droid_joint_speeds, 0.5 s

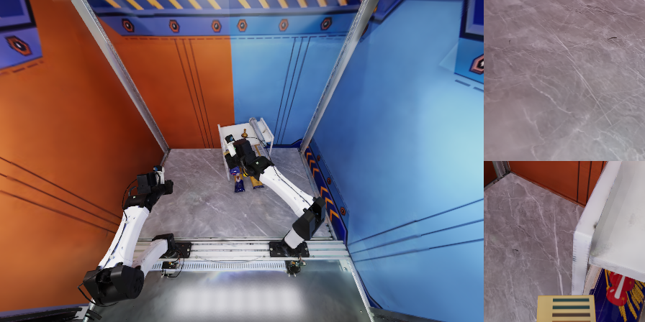R joints 41 92 94 -32 3 3, 371 0 346, 70 52 -49, 59 -81 -1, 28. L joints 8 53 48 -37 1 0, 285 344 210, 72 10 -69, 14 -99 0, 44. Camera -127 -67 890, 65 0 -76, -1 -100 -1

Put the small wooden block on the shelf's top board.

[-0.26, 0.59, 1.00, -0.37, -0.05, -0.03, 1.00, 0.00, 0.00, 0.00, 0.00, 0.00, 0.00, 0.54]
